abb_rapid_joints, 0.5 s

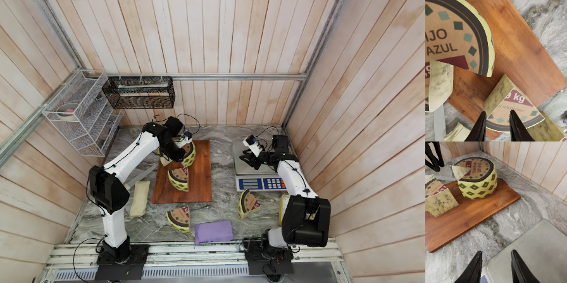R joints -8 83 60 -28 -50 -44, 367 -225 197, 50 71 -50, 82 -58 -1, 31. L joints -29 114 112 -74 5 10, 371 83 174, 16 -19 -97, -64 -77 5, 29. Camera -114 -66 890, 63 -2 -77, -2 -100 0
T_ROB_R: MoveAbsJ [-7.7,83.4,60.3,-28.0,-49.8,-43.7], vmax, fine, tool0;
T_ROB_R: g_MoveTo 30.6;
T_ROB_L: MoveAbsJ [-28.7,114.1,112.2,-74.3,4.9,9.8], vmax, fine, tool0;
T_ROB_L: g_MoveTo 29.1;

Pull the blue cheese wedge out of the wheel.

T_ROB_R: g_MoveTo 29.9;
T_ROB_L: MoveAbsJ [-34.5,130.4,135.2,-90.3,0.3,1.4], vmax, fine, tool0;
T_ROB_L: g_MoveTo 28.5;
